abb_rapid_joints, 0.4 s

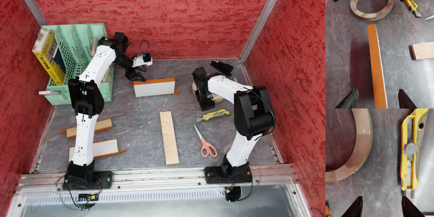R joints 17 102 69 -49 13 93, 342 -248 71, 19 -20 -96, -96 -24 -14, 51. L joints -16 137 138 -76 40 72, 462 60 173, 1 -66 -75, -100 4 -6, 54. Camera -164 -1 848, 53 -3 -85, -4 -100 1
T_ROB_R: MoveAbsJ [16.7,101.8,68.6,-48.8,13.2,93.0], vmax, fine, tool0;
T_ROB_R: g_MoveTo 50.7;
T_ROB_L: MoveAbsJ [-15.7,137.5,138.4,-75.9,39.7,72.0], vmax, fine, tool0;
T_ROB_L: g_MoveTo 54.4;

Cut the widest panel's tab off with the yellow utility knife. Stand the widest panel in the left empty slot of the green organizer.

T_ROB_R: MoveAbsJ [14.3,101.3,65.8,-55.4,22.4,94.0], vmax, fine, tool0;
T_ROB_R: g_MoveTo 50.5;
T_ROB_L: MoveAbsJ [-13.3,138.2,135.5,-78.4,34.3,72.3], vmax, fine, tool0;
T_ROB_L: g_MoveTo 54.1;
